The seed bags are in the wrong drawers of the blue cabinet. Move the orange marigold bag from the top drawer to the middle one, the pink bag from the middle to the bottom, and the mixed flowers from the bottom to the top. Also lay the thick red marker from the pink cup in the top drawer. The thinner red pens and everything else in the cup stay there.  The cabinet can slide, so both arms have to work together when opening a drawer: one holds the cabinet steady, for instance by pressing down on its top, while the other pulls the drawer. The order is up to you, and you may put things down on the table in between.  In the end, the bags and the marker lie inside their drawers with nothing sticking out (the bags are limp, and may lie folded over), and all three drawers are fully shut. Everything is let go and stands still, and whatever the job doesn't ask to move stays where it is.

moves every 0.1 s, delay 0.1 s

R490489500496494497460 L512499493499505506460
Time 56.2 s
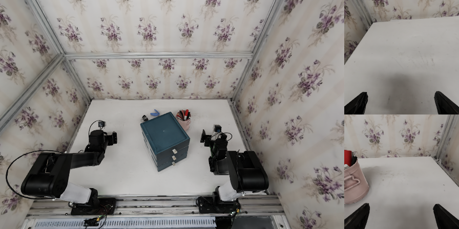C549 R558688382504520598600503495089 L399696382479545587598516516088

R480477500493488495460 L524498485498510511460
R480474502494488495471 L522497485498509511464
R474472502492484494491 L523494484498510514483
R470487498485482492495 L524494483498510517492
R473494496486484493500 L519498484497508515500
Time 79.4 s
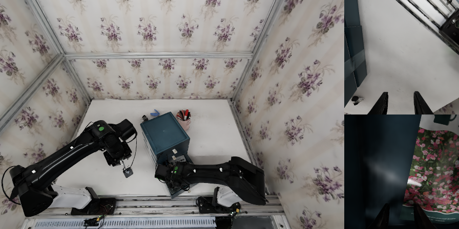C549 R506712312500599515584492553023 L443670326502600503418503443032

R505503498499499498488
R503503497499499498492
R503502497499500499492
R503502497499500499492
R503487498
R503472498
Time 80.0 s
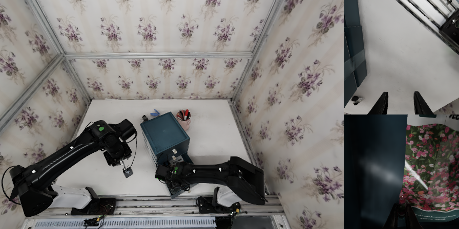C549 R506713312501599515584491553009 L443670326502600503418503443032

R504455495503502505492
R502441493508504512493
R505434496512506517493
R509433501513508517493
R518436516512508514493
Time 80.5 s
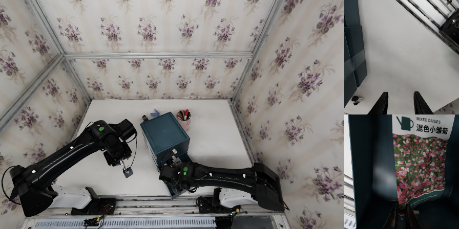C549 R509698309492597521585495553009 L443670326502600503418503443032

R524438527511507510493
R529437537508505506493
R530436541505501502493
R524434537500497499493
R517433529496493498493
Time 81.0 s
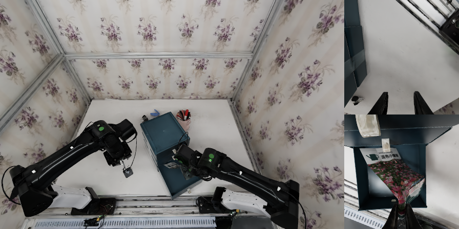C549 R519675322486594532591500541008 L443670326502600503418503443032

R502430516500491501493
R493429505506491504493
R493451495506493504493
R499469493505496504493
R503488495
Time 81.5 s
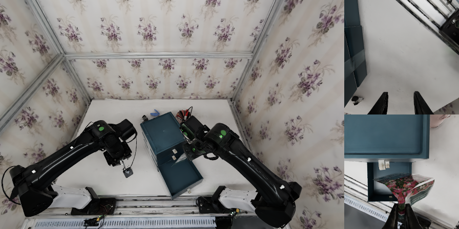C549 R519652329484593532589500546008 L443670326502600503418503443032

R502491498502500502493
R500490500503500503493
R498489501504500503493
R498489501504500504493
R498490501504500503493
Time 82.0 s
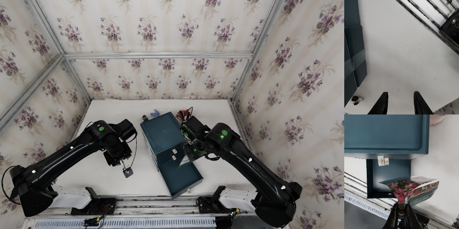C549 R520652328485594531588499547008 L443670326502600503418503443032

R499493501503500503493
R499495502
R499498502
R499499502
R499499502
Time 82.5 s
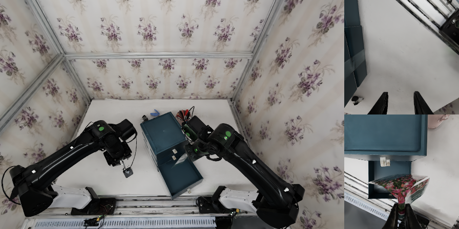C549 R520650328483593534588500547008 L443670326502600503418503443032

R499499502
hold
hold
hold
hold
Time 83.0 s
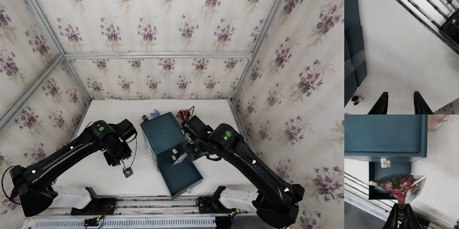C549 R520650328482592534588500547008 L443670326502600503418503443032

hold
hold
hold
hold
hold
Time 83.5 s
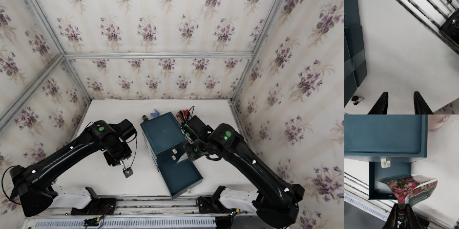C549 R520649329482592534588500547008 L443670326502600503418503443032

hold
hold
hold
hold
hold
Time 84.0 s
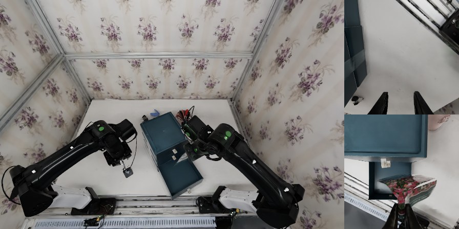C549 R520649329482592534588500547008 L443670326502600503418503443032

hold
hold
hold
hold
hold
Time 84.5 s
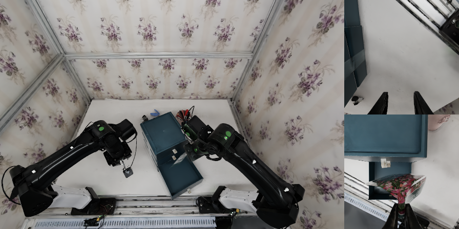C549 R520649329482592534588500547008 L443670326502600503418503443032

hold
hold
hold
hold
hold
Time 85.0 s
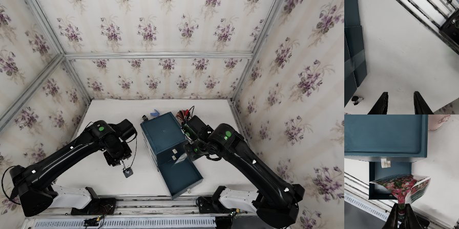C549 R520649328482592534588500547008 L443670326502600503418503443032

hold
hold
hold
hold
hold
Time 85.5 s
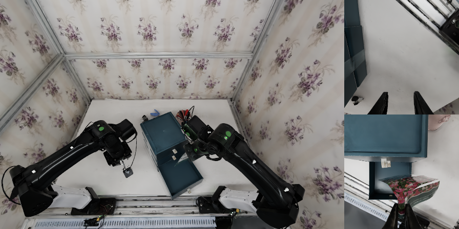C549 R520649328482592534588500547008 L443670326502600503418503443032

hold
hold
hold
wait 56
R513500507499501500493 L512500497504500499500
R526500514 L524501494508500498500
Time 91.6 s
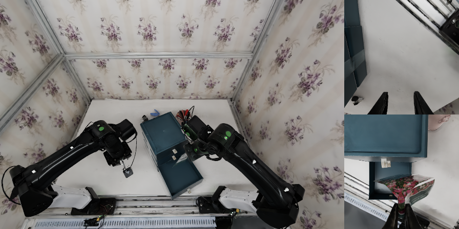C549 R520649329482592534588500547008 L443670326502600503418503442032

R536500518499501500493 L534502493512499497500
R525500510 L526500497511497497500
R522502509499494500493 L524499501511495497500
R522506512498493500493 L526498501512495497500
R529508520497496500493 L530499499513496496500
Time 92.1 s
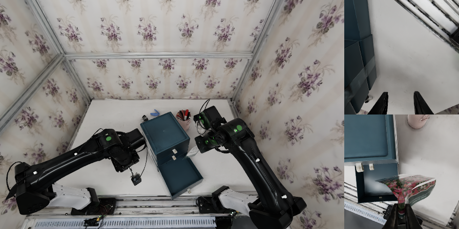C549 R533649337485592535592500540008 L453671322503599513417510445032

R519508515498495499493 L525500500510496497500
R514510518498492500493 L524500503510495497500
R514510522499492500493 L525501503510495497500
R522512529498496500493 L529500502512496497500
R514509524499495500493 L524498502510497497500
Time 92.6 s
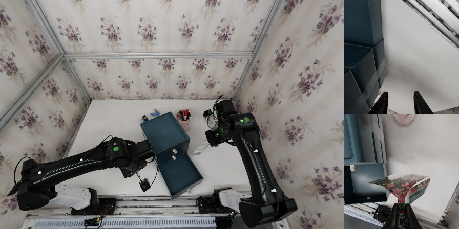C549 R545653344487594531593500537008 L462672319505597523417517446032

R514508524500495501493 L524497505510496496500
R517505526502495501493 L526495505511496495500
R523506530502497501493 L531494504511497495500
R517506525502497501493 L527493504509498495500
R516506525501496501493 L525492507509497494500
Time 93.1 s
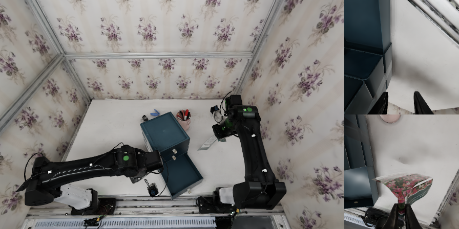C549 R555657354489596527593501536008 L469674317504595532418522447032

R519506526501496501493 L524492508510497494500
R525507530501497501493 L528492508511498494500
R519507524 L524493507509499495500
R517508524501498501493 L524493508509498495500
R517508526500498501493 L524492508509498495500
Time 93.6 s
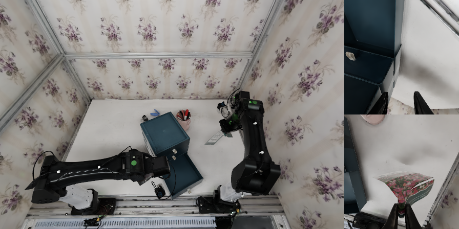C549 R566661363490596525594501534008 L475674318506592540419527448032

R522510532500499500493 L528492508510499495500
R518510525 L523493507508499495500
R505514501 L522493508508499495500
R494516480503498501493 L522492509508499495500
R490515473503498502493 L523492509508499495500
